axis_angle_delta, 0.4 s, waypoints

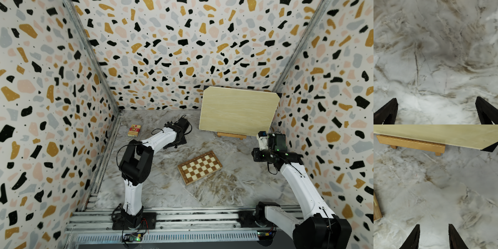R 281 -320 158, 57 0 -82, 0 -100 0, 36. L 402 134 79, 38 16 -91, 31 -95 -4, 95. Camera -117 75 888, 63 -3 -77, -2 -100 2

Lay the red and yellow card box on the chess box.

right position: 0.0 0.0 0.0; rotation: 0.24 0.68 -0.70 0.1; gripper: 3.7
left position: 5.2 10.6 1.3; rotation: -0.16 -0.04 -0.99 11.2; gripper: 9.5
